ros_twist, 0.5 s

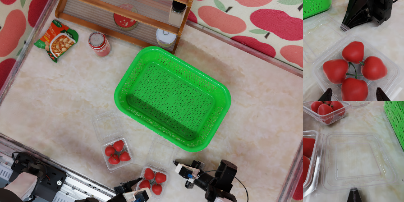R 246 -145 13, 7 89 -46, 100 -7 2, 0. L 120 -66 42, 61 -50 -62, -63 -77 0, 57. Camera 335 -3 966, 9 4 -100, 43 -90 0

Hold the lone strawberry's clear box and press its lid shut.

right_twist: {linear: {x: 0.013, y: 0.017, z: 0.068}, angular: {x: -0.08, y: 0.00, z: 0.15}}
right_gripper: {position: 0.000}
left_twist: {linear: {x: 0.001, y: -0.001, z: 0.002}, angular: {x: -0.02, y: 0.00, z: 0.00}}
left_gripper: {position: 0.056}
